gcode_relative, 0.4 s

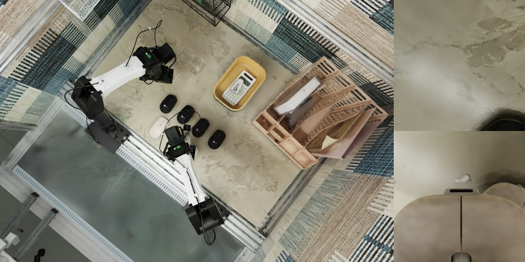R 130 -54 71, -2 -2 -100, 49 -87 1, 55. L 319 240 105, -1 0 -100, 53 -85 -1, 92. Camera 202 -97 1187, 3 5 -100, 62 -79 -2

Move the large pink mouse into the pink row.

T1 G91 G1 X-2.4 Y38.0 Z-40.3 A0.6 B-0.6 C-17.3 S40.6
T2 G91 G1 X0.0 Y0.0 Z0.0 A0.0 B0.0 C0.0 S92.6
